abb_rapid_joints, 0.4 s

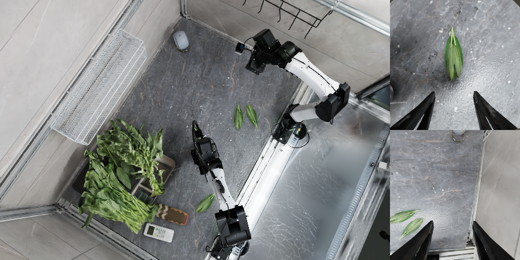R joints -18 77 72 -58 0 -28, 304 -403 214, 44 -13 -89, 13 -97 21, 70. L joints -43 102 63 -26 0 -3, 295 23 59, 30 -29 -91, -66 -75 2, 69. Camera 235 199 1312, 11 -19 -98, -86 -50 0
T_ROB_R: MoveAbsJ [-17.9,76.6,72.4,-58.5,-0.4,-28.3], vmax, fine, tool0;
T_ROB_R: g_MoveTo 69.9;
T_ROB_L: MoveAbsJ [-43.3,102.4,63.0,-25.6,0.3,-2.8], vmax, fine, tool0;
T_ROB_L: g_MoveTo 68.9;

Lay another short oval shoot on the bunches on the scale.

T_ROB_R: MoveAbsJ [-17.8,77.9,71.7,-54.7,-1.0,-27.8], vmax, fine, tool0;
T_ROB_R: g_MoveTo 70.2;
T_ROB_L: MoveAbsJ [-43.6,102.6,63.2,-25.6,-1.7,-3.3], vmax, fine, tool0;
T_ROB_L: g_MoveTo 69.6;
